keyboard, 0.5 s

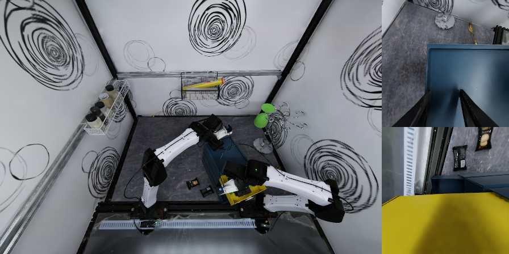R 223 727 204, -5 100 5, -30 -6 95, 40. L 165 656 424, 57 81 16, 35 -7 -93, 53. Camera 893, 0 76 65, 100 0 0

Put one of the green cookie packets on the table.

R> a2 r39 w4 j1 x2 L> a11 r48 s13
